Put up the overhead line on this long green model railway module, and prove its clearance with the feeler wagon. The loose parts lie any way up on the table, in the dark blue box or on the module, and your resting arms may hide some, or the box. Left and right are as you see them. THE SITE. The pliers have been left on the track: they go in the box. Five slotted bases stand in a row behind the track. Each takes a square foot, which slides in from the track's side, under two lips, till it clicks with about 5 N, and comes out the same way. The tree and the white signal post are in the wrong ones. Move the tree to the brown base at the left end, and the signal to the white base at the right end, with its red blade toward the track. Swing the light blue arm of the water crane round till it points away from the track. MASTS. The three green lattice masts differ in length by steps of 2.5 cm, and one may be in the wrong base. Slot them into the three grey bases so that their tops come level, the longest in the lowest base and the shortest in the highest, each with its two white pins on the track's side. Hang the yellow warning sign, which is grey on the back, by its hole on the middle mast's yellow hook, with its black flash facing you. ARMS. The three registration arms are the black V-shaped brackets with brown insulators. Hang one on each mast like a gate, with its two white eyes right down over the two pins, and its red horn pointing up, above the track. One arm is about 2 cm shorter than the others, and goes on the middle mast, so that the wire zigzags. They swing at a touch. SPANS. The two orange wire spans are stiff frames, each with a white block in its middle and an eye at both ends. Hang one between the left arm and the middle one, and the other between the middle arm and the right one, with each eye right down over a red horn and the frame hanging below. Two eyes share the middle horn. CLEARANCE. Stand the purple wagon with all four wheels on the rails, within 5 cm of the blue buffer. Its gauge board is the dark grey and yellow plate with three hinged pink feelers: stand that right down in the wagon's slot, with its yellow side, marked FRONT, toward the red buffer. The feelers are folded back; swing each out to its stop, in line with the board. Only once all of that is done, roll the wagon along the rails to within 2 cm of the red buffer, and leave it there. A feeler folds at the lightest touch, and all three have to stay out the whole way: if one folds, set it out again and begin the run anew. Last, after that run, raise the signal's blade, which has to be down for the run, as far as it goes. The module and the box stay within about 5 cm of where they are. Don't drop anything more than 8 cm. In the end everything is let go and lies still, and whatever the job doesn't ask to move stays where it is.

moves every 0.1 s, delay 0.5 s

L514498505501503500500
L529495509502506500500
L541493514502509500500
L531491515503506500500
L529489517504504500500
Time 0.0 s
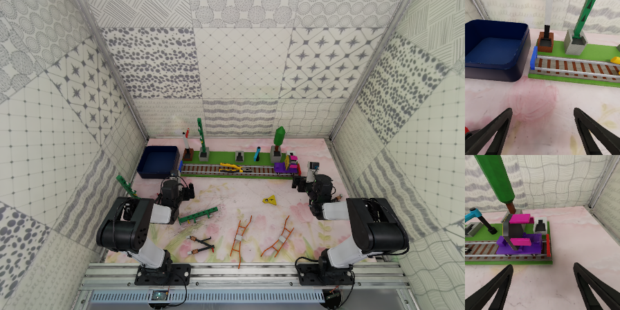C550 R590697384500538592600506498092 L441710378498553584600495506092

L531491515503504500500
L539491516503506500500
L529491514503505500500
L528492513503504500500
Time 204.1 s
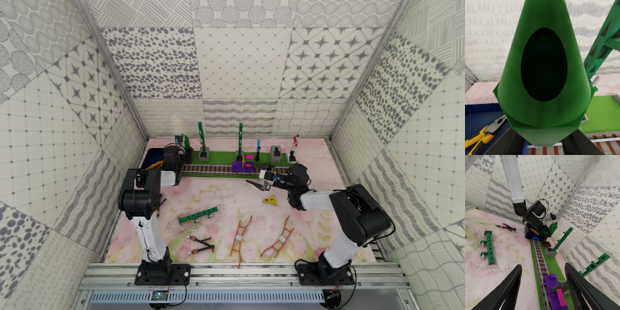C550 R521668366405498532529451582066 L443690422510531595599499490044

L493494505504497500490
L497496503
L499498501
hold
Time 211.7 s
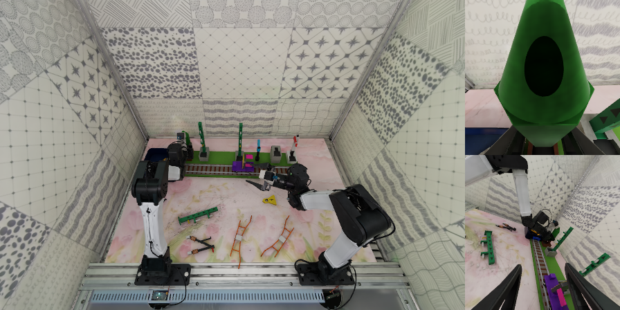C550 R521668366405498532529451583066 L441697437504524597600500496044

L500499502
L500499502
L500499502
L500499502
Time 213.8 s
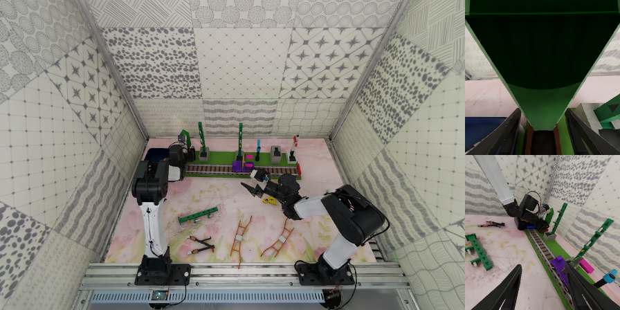C550 R518680369419508558554473580066 L440703434504533594600501496066

R506500522496531513500 L500464500511501499500
R505498523498532514500 L500464500511501499500
R506497522499532514500 L500464500511501499500
R506498521500532515500 L500463501511501499500
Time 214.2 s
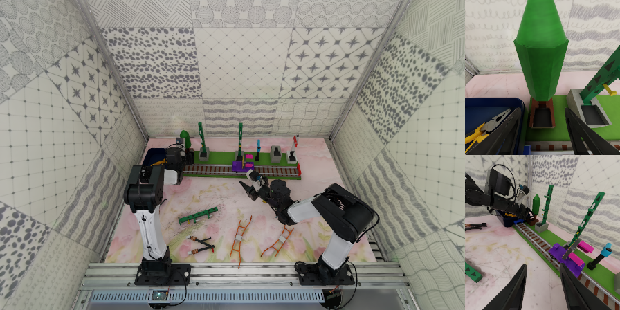C550 R517687372435516574573485567041 L440698425504535594600500495066

R507499520501532515500 L500466503510501499500
R508502518502532514500 L499477503508500499500
R508504517503532514500 L500491502503501499500
R509502517503526512500 L501502501
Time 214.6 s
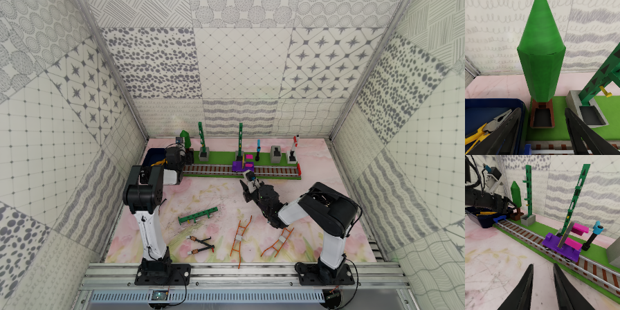C550 R517694376455520587588493547031 L440697425504535594600500495066

R510499517503520510500 L502505500
R510496516503515508500 L501505500
R507495515503511506500 L501505500
R504497513503509505500 L501505500
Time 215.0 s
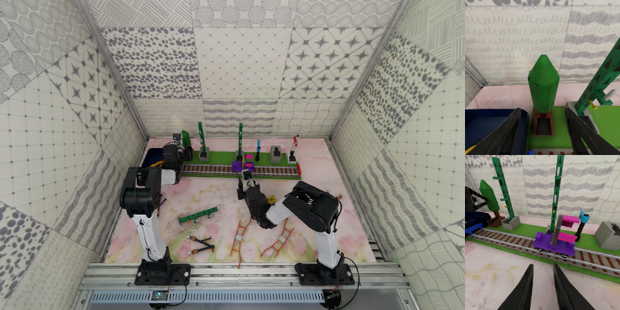C550 R517698381479518596598500521031 L440687426504525597600501496066

R505498513502508504500 L500505500
R505498513502507504500 L500505500
R506498514502507504500 L500505500
R505497511502506504500 L500504500
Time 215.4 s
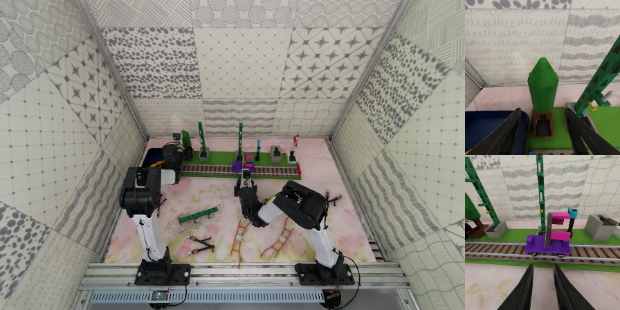C550 R517700384495516599600506504031 L440687426505525597600500495066

R504496508502505504500 L500503500
R503495505502504503500 L500502501
R502495505502503503500
R502495505502503503500
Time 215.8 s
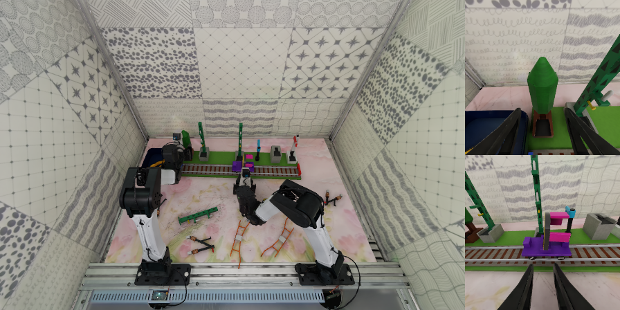C550 R518701387499515599600507500031 L440687426505525597600500495066

R502495505502503503500
R502495504501502503500
R502496503501502503500
R501497502
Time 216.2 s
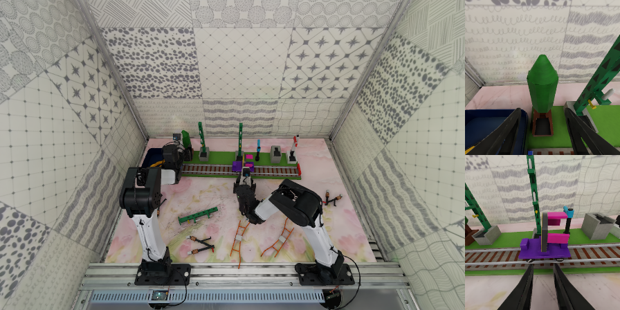C550 R518702388501515599600507497031 L440688425505526596600500495066

R500497501
hold
hold
hold
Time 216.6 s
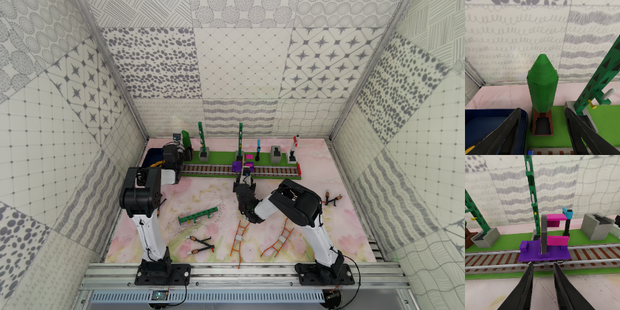C550 R519701389503514599599509496031 L440688425505526596600500495066

hold
hold
R500501507500500496495
R500502514500501492495
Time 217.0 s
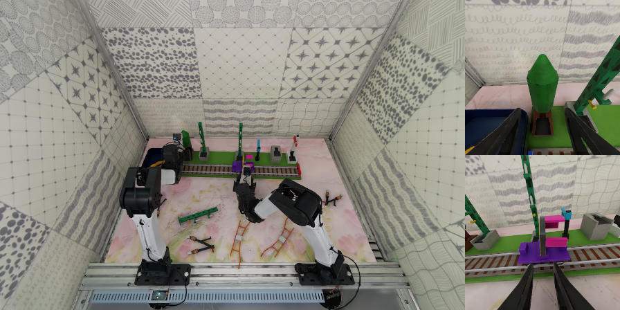C550 R519701390504514599599511495031 L440688426505526596600500495066

R499503514500500492500
R500507514499500492500
R500509511498499493500
R498508510498498495500
R497507509498498496500
R496507508499497496500
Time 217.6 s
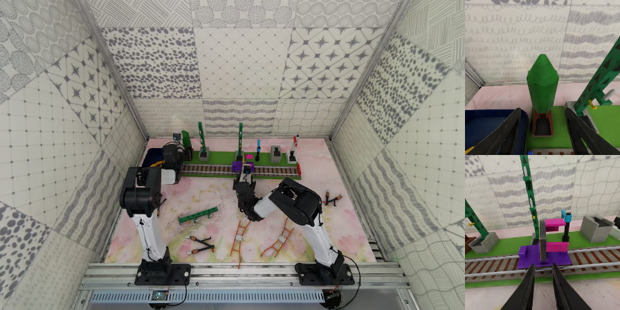C550 R519700392505512599599510494027 L440688426505526596600500495066

R495508507499497496500
R496508507498497496500
R496506508499497497500
R496505507499497498500
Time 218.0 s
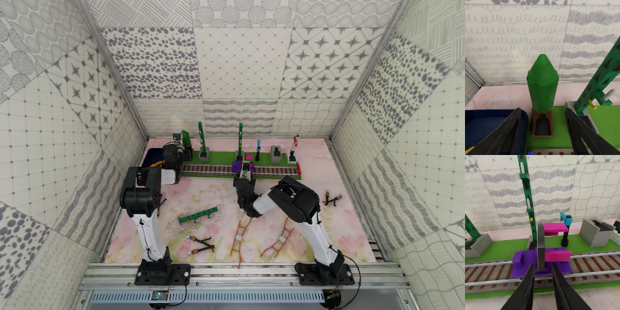C550 R520700396508512599599507492027 L440688426505526596600500495066

R496506506499497497500
R496506503499497497500
R495505502499497497500
R495505501499497497500
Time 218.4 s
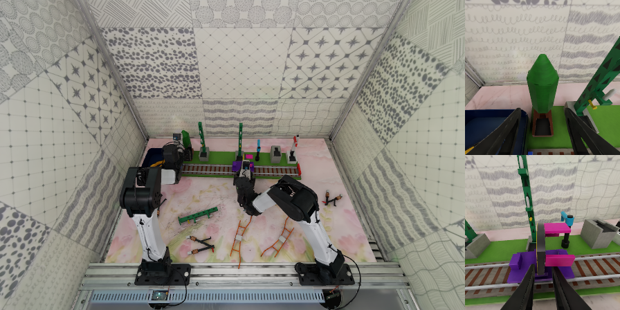C550 R520701398508512599599506491027 L440688426505526596600500495066

R495504501499497498500
R495505500499497498500
R495505500499497498500
R496504500499497498500
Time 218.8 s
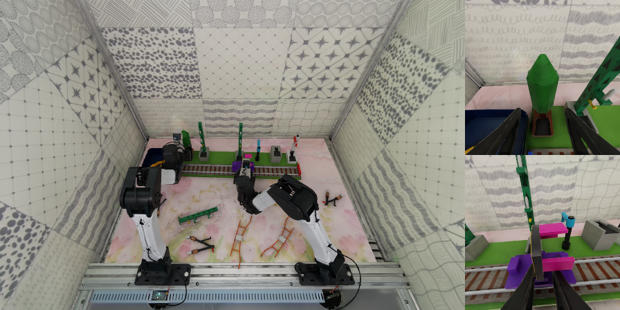C550 R520701400508512599599506491027 L440688426505526596600500495066

R497502500
hold
hold
hold
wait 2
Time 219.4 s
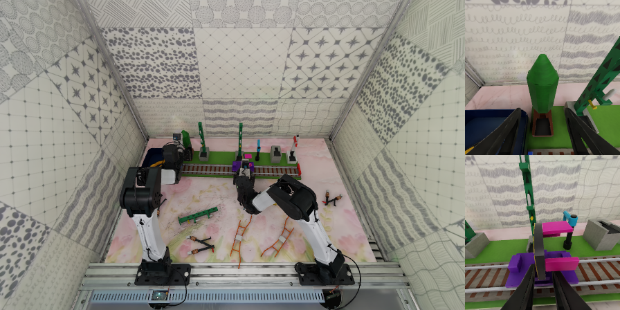C550 R519702400506513599600504493027 L440688426505526596600500495066

R501500500500501500474
R501500500500501500474
R501500500500501500490
R501500500500501500492
R501500500500501500491
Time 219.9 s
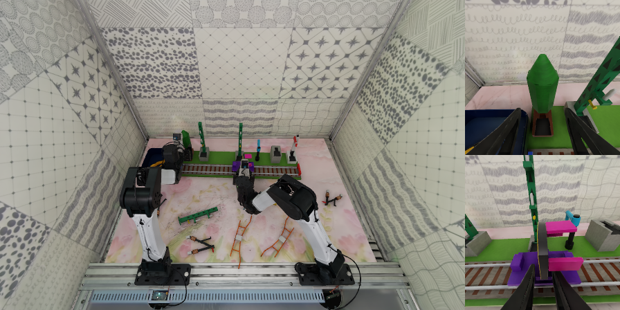C550 R519702400505513599600504495027 L440688426505526596600500495066

R501500500500501500491
hold
hold
hold
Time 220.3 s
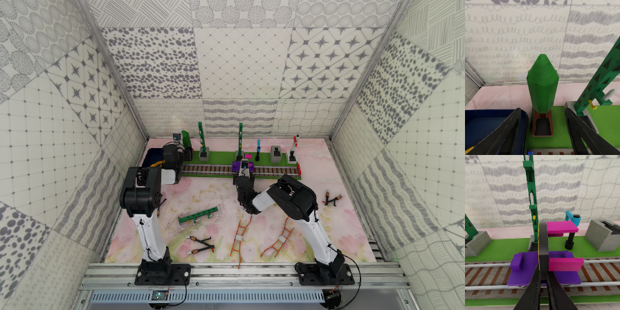C550 R519702400505513599600504495010 L440688426505526596600500495066

hold
R499498499499501498491
R496497498499501497491
R496495497499501497491
R497492498
R498490498
R499487499
R498483498
R499479498
R498473498
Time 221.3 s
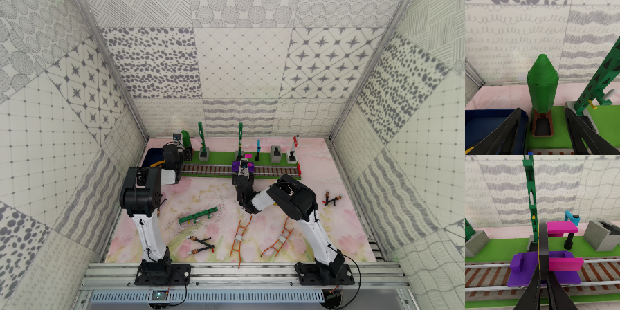C550 R519702400507514599600502493010 L440688426505526596600500495066

R499468499
R498468499
R498470500503500503491
R497473500504499503491
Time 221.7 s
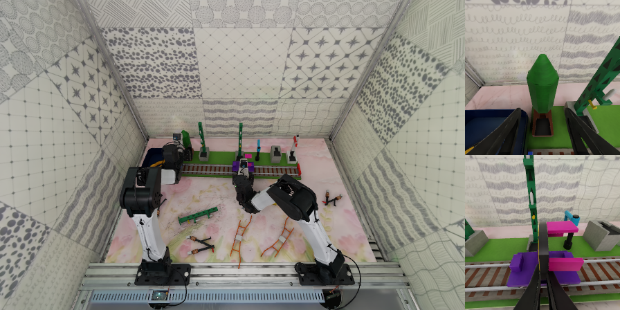C550 R519702400507514599600501492010 L440688426505526596600500495066

R498476500504499503491
R497475500504499503491
R497475499504499504491
R497477500504499504491
